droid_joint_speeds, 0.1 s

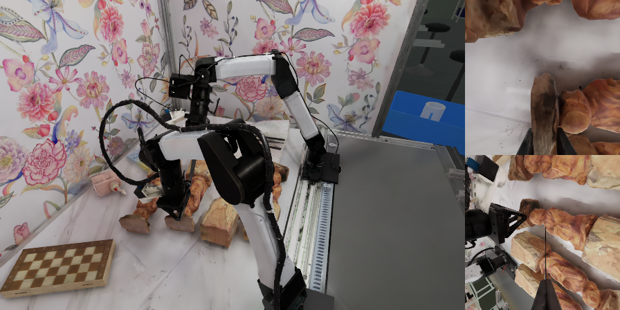R joints 23 121 118 -75 -37 13, 370 -35 192, -9 61 -78, 21 -76 -62, 1. L joints -24 115 89 -65 1 -33, 345 150 74, 0 -1 -100, 15 -99 1, 23. Camera 11 595 675, 28 -75 -59, -94 -34 -1

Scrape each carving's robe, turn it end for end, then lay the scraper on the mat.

[0.12, 0.27, 0.24, -0.04, -0.04, 0.01, 1.00, 0.00, 0.00, 0.00, 0.00, 0.00, 0.00, 1.00]
